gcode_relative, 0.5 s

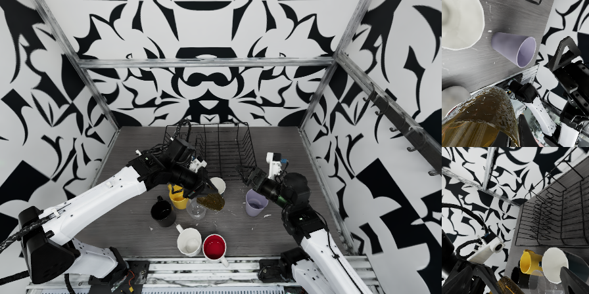R 267 -142 263, 69 71 -16, 24 -43 -87, 95. L 208 -38 235, -8 -75 -65, 17 -66 73, 7. Camera -52 -56 802, 62 -1 -78, -1 -100 1

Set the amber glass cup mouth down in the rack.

T1 G91 G1 X-23.9 Y94.2 Z-24.7 A33.4 B9.8 C2.0 S95.2
T2 G91 G1 X88.1 Y60.8 Z39.7 A-2.5 B15.6 C23.9 S0.0
